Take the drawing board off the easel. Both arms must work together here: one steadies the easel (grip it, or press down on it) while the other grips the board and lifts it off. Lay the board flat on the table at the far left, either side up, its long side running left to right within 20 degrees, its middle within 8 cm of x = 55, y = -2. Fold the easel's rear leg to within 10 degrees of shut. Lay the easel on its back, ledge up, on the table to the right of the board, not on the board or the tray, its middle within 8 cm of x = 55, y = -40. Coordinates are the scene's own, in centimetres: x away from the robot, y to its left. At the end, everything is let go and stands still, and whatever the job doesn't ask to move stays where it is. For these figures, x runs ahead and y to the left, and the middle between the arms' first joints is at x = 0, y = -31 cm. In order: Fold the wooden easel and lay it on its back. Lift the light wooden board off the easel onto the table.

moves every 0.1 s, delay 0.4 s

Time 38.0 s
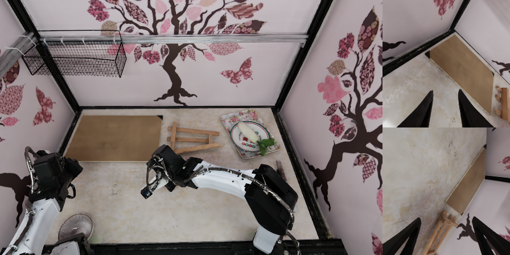C551 R471689347450576542441435548092 L386684352474559576572459556044

hold
hold
hold
hold
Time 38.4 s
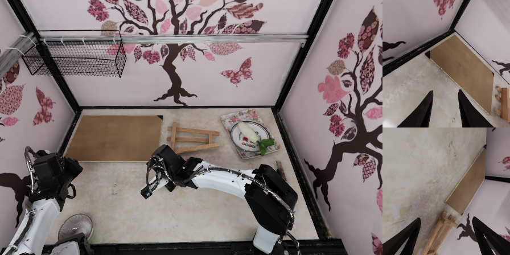C551 R471689347449576541441435548092 L386684352474559576572459556044

hold
hold
hold
hold
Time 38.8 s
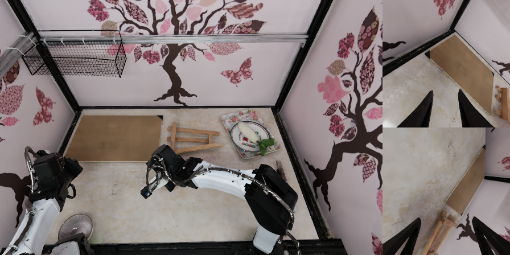C551 R471689347449575542441434547092 L386684352474559576572459556044

done
